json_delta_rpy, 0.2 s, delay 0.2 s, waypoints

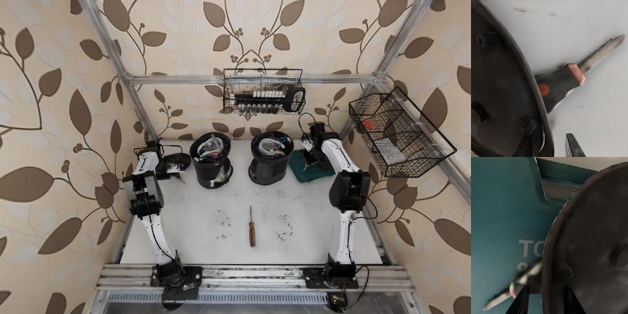R 511 -324 93, 25 -14 -96, 32 -92 22, 29. L 458 433 40, 22 -1 -98, -96 -15 -21, 29. Camera -97 55 909, 61 2 -79, 1 -100 -2

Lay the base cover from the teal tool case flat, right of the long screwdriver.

{"right": {"position": {"x": -0.7, "y": 1.0, "z": 4.2}, "rotation": {"roll": 0.7, "pitch": -0.1, "yaw": 0.0}, "grip": 0.30}, "left": {"position": {"x": 0.0, "y": 0.7, "z": 2.1}, "rotation": {"roll": -0.2, "pitch": 0.2, "yaw": 0.1}, "grip": 0.30}}
